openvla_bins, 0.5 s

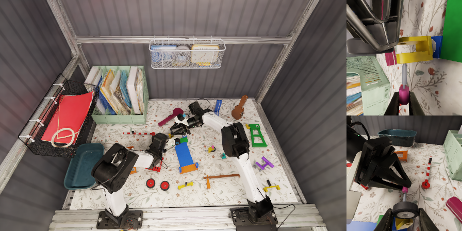R 0 91 973, -91 41 3, -32 -74 59, 33. L -74 132 977, 4 -33 94, 16 93 32, 11. Camera 894, 0 -63 -78

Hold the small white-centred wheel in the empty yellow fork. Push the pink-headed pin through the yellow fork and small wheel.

128 128 128 128 128 128 0 129 125 130 128 128 128 0
